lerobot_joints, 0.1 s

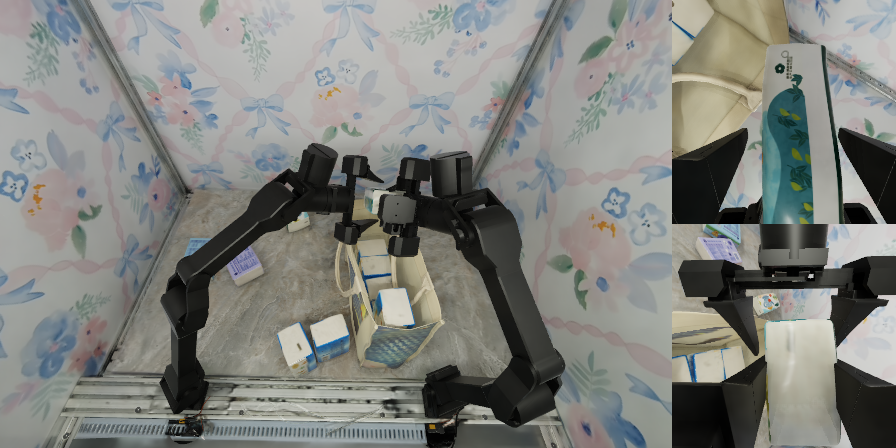R joints 21 76 103 -61 -12 -71, 307 -154 413, 68 48 -55, 66 -9 74, 39. L joints -47 113 126 -38 18 -115, 340 -136 384, 36 -84 -40, 64 -9 76, 85. Camera -126 -51 867, 63 1 -77, 3 -100 1
{"right_j1.pos": 20.5, "right_j2.pos": 75.8, "right_j3.pos": 103.1, "right_j4.pos": -61.5, "right_j5.pos": -12.2, "right_j6.pos": -70.9, "right_grip.pos": 46, "left_j1.pos": -46.8, "left_j2.pos": 112.7, "left_j3.pos": 126.3, "left_j4.pos": -38.5, "left_j5.pos": 18.4, "left_j6.pos": -115.4, "left_grip.pos": 98}

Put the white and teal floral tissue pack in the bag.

{"right_j1.pos": 20.1, "right_j2.pos": 78.4, "right_j3.pos": 105.4, "right_j4.pos": -64.6, "right_j5.pos": -13.0, "right_j6.pos": -71.5, "right_grip.pos": 0, "left_j1.pos": -46.1, "left_j2.pos": 110.0, "left_j3.pos": 124.5, "left_j4.pos": -39.4, "left_j5.pos": 19.0, "left_j6.pos": -114.9, "left_grip.pos": 100}
